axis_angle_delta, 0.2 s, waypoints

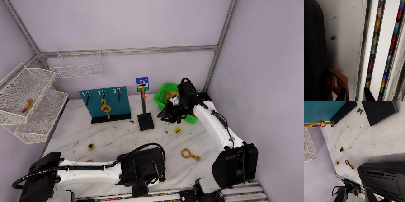R 309 -140 253, 23 68 -70, -26 -65 -72, 24. L 55 -31 54, 1 -18 -98, -100 -9 0, 19. Camera -126 -65 822, 69 -5 -72, -8 -100 -1

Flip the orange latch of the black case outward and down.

right position: 0.0 0.0 0.0; rotation: -0.20 -0.65 0.73 0.1
left position: 0.1 0.2 0.7; rotation: 0.22 -0.56 0.80 0.9; gripper: 2.0
